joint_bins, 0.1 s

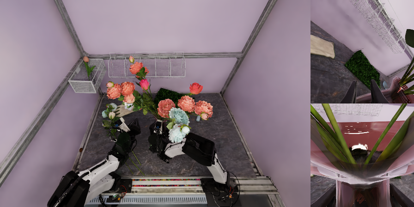R joints 65 125 63 58 80 3, 341 25 130, 96 -26 -1, -26 -96 1, 78. L joints -29 58 14 42 -20 -47, 319 190 196, 99 -16 -5, -8 -69 72, 22. Camera -121 60 878, 65 0 -76, 0 -100 -1

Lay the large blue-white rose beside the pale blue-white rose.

128 128 128 128 128 128 99 113 134 130 153 113 147 63
